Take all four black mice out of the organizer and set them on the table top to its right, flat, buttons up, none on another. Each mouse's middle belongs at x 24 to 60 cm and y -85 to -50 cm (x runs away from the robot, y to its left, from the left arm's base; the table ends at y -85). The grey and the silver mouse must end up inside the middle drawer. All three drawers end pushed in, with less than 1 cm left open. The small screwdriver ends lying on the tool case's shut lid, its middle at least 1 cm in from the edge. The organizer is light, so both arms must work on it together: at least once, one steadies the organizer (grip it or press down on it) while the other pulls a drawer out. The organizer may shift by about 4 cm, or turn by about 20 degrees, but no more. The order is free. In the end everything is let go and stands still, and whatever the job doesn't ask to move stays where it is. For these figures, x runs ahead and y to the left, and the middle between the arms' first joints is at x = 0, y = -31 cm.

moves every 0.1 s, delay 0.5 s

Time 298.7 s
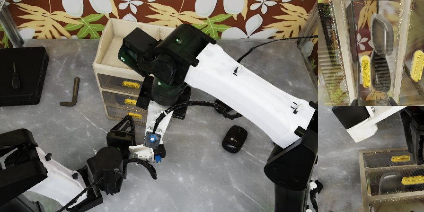C555 R501639345492597525404486524062 L480662354519510598494599491028

L499499498
hold
hold
hold
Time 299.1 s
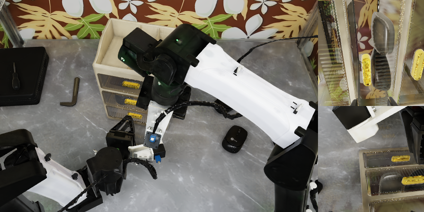C555 R501639345492597525404486524062 L480662353518509598496600491028

hold
hold
hold
hold
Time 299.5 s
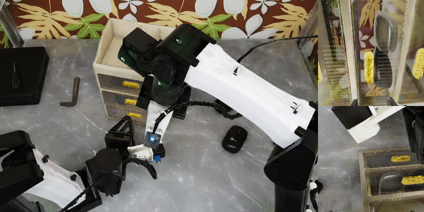C555 R501639345492597525404486524062 L479661353518509598498600492028

hold
hold
hold
hold
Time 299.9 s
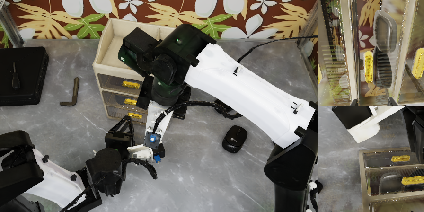C555 R501639345492597525404486524062 L479661353517509598498600491028

hold
hold
hold
hold
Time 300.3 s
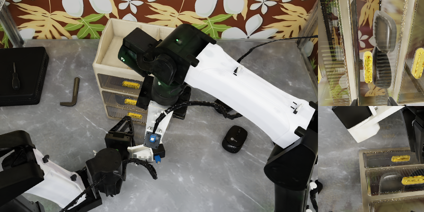C555 R501639345492597525404486524062 L479661353517509598497600491028

done
